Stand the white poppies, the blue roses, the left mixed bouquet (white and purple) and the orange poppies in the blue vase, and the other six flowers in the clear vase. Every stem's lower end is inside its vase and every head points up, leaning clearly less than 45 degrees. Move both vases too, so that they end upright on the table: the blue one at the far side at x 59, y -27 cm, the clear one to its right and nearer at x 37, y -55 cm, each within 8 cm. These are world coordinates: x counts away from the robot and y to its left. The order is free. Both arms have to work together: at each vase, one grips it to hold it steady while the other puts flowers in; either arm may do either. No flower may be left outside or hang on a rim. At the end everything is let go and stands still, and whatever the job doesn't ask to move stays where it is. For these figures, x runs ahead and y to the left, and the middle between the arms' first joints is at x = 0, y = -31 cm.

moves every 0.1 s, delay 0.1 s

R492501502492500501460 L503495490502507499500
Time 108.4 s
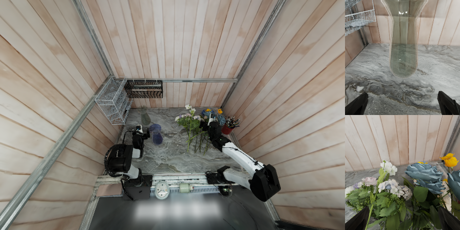C550 R576666373508534594599506489094 L436697372492522597600498509094

R484501504485501501460 L505490479503515499500
R477499507479501502460 L509484470505521499500
R476498506477502503478 L512476469508525499500
R480505502474504502489 L519479470507529499500
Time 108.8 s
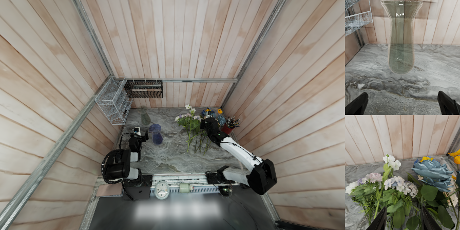C550 R570666376506546589599505490040 L435694366501519598600496499094

R480511498472504501500 L523485468505531499500
R479516496471503501500 L527488468504532499500
R480517494471503501500 L530490467504533499500
R480520493471503502500 L534492469503533498500
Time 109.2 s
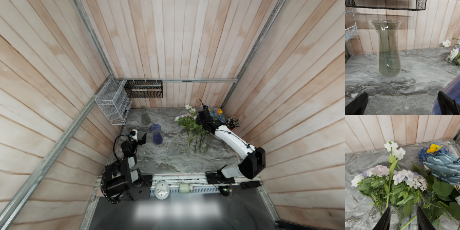C550 R562666380507566575599504487034 L437687357524511596597496476094

R479522493471503502500 L537492470503532498500
R480526492472503502500 L540493474504531498500
R482527491475502501500 L537494478504527499500
R486525489478502500500 L531495482504522499500
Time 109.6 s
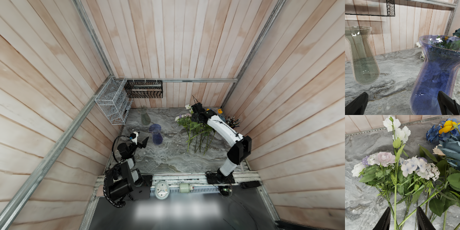C550 R554672382507583556599503484034 L446685350550506586586496450094

R492515489485501500500 L522495488504515499500
R493511491488501500500 L519495490503513499500
R494508493489501500500 L517495491503511499500
R492508496490501501500 L516494492503510499500
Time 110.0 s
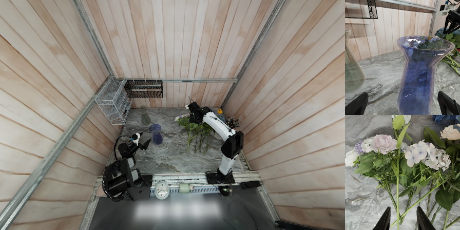C550 R551677380507590542599501483034 L452684347562503578578497438094

R492510496490501500500 L515496493502509499500
R494510495491501500500 L514497493501509499500
R494508496492501500500 L513497493501508499500
R494508496492501500500 L512497493501508499500
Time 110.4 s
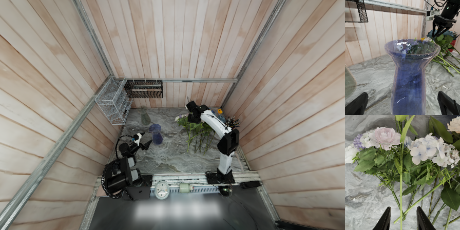C550 R549680381506593535599500483034 L455683346568501573574499432094

R495506497493501499500 L510498494501507499500
R497505496495501499500 L507499496500505499500
R499503495496501499500 L505499496500504499500
R500502495497501499500 L504499497
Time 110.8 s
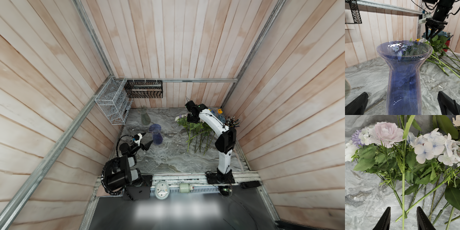C550 R548682381506595531598500482034 L457683345571500570570499429094

R500501496 L503499497
R500501497 L503500498
R499501498 L503500498
R499501498 L502500499
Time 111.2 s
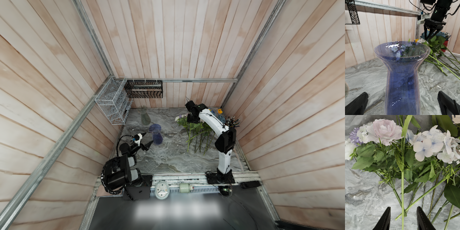C550 R548681380506595530598499482034 L458682345572500569569499428094

hold
hold
hold
hold
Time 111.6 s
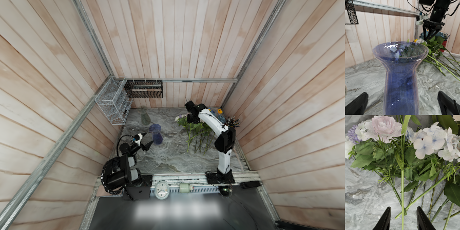C550 R547682380507596529598499482034 L458682344573500568568498427094

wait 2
R501515505502500500500 L507500508
R502529509503500499500 L515500516
R502531509503500499500 L513499518
R503528514505500500495 L509496524502495501500
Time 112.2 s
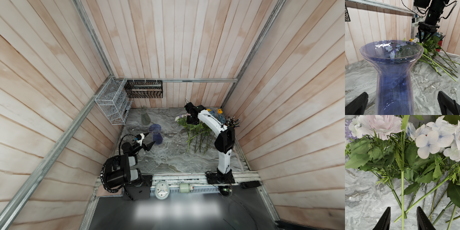C550 R548688379508596527598497482034 L463684345576501565565496424094

R502523519507500501500 L507494526503494502500
R504525518507500500500 L509494526503494502500
R504518515505500500500 L503494521503494501500
R505516515504500499500 L500496519503494501500
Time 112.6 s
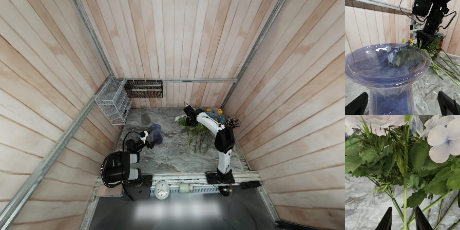C550 R547696381507595529598499482030 L468683349576501564564496424094

R505516514504500499500 L500497518503494501500
R506518511503499498500 L502494517504496501500
R507518509 L502492516504496502500
R507515509 L500491515504496502500
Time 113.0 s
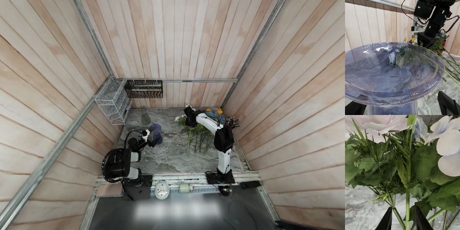C550 R546700384506595532598500481030 L470685352575502566566495425094

R507514508 L500493514504496501500
R508514507 L500495513503496501500
R508514506 L501496512503497501500
R508513506 L500493512504497501500
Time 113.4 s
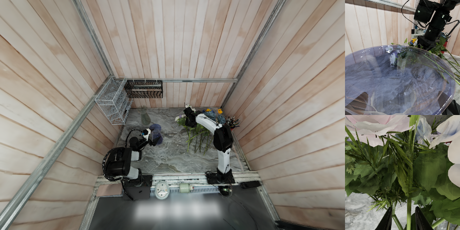C550 R546703386506594532598500481030 L472684354575502566566495425094

R508510504 L498493511504497501500
R507508503 L497493509504497501500
R507507502 L497493508504497501500
R507506502 L497493507504497501500
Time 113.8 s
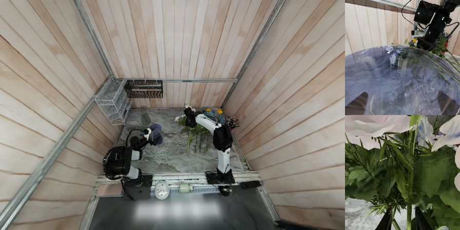C550 R547704386506594533598501481030 L472684355575502567567495425094

R507506502 L497493507504497501500
R507506502 L497494506503498501500
R507505501 L498496504503499501500
R504503501 L499498502
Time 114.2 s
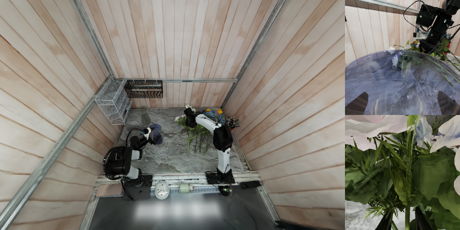C550 R548705387507594533598500482030 L472683357573501568568497427094

R502501501
hold
hold
hold
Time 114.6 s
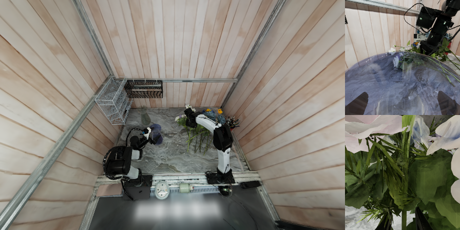C550 R548705387507594533598499482030 L472683357573500568568498427094

hold
R500500500500501501470 L500500500499500500460
R500500500499501501470 L500500500499500500460
R500500500500501500489 L500500500499500500460
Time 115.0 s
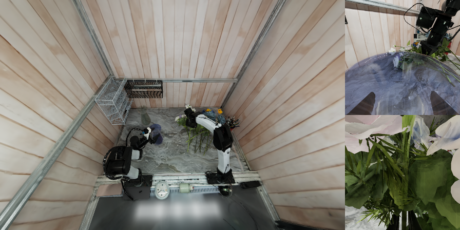C550 R548705387507594533598499482008 L472683357573500568568499427072

L500501499499500500460
L501501499499500500460
L501500499499500500460
hold
